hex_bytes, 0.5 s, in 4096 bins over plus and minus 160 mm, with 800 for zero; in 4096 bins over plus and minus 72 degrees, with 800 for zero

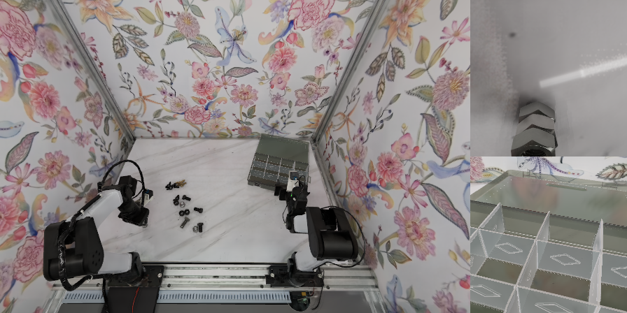R 253 794 504, 7 30 95, 100 -4 -6, 95. L -406 844 334, 0 100 -2, 96 0 -28, 38. Camera 899, 0 77 64, 100 0 0

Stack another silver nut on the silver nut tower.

8008008008008008000009C6E0E764822828B78975
